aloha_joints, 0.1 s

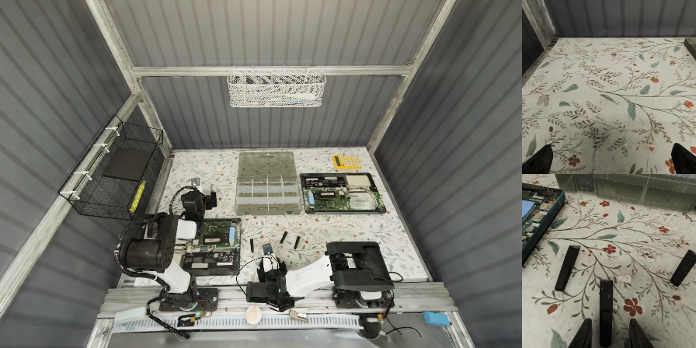R joints 90 110 48 -10 56 66, 136 26 27, 82 17 -54, 23 -97 4, 29. L joints -3 93 26 44 -12 -1, 404 315 86, 91 15 -39, 13 -99 -7, 94. Camera -133 43 876, 63 0 -78, -1 -100 -1
[-0.056, 1.628, 0.446, 0.774, -0.206, -0.014, 1.00, 1.568, 1.918, 0.842, -0.182, 0.984, 1.153, 0.31]

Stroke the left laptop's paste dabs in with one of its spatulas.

[-0.056, 1.628, 0.446, 0.774, -0.206, -0.014, 1.00, 1.572, 1.930, 0.847, -0.158, 0.985, 1.158, 0.30]
